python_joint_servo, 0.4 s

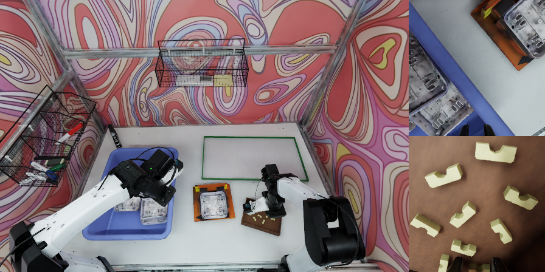R joints 5 90 46 -47 5 -90, 235 -298 18, 0 -9 -100, 100 8 -1, 23. L joints -41 83 76 -64 -2 -3, 240 101 183, 26 -18 -95, -60 -80 -1, 13. Camera -100 -44 873, 66 1 -75, -1 -100 -3
right.servo_j([0.091, 1.565, 0.797, -0.813, 0.086, -1.571])
right.gripper.move(0.023)
left.servo_j([-0.722, 1.444, 1.323, -1.122, -0.031, -0.052])
left.gripper.move(0.013)

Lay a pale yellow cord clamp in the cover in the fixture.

right.gripper.move(0.024)
left.servo_j([-0.413, 1.355, 1.468, -1.387, -0.112, -0.300])
left.gripper.move(0.012)
